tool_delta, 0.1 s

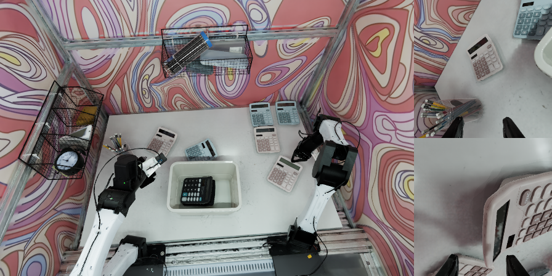R 391 930 514, -35 93 -7, -57 -27 -78, 41. L -247 760 402, 9 60 80, 56 63 -53, 35. Camera 997, -2 83 56, 100 2 0

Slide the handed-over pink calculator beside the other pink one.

R507508485507512486501 L500500500500500500501
